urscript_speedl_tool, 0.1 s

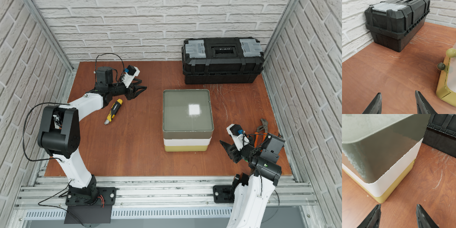R 215 753 327, -50 49 72, 79 -8 61, 44. L -151 746 602, 78 38 49, 53 0 -85, 45. Camera 908, -1 86 51, 100 2 0

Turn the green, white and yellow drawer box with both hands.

speedl(in_tool([0.025, -0.110, 0.043, 0.40, 0.06, -0.26]), a=5) # right
rq_move(157) # right
speedl(in_tool([0.029, 0.035, 0.121, -0.54, 0.07, 0.23]), a=5) # left
rq_move(154) # left
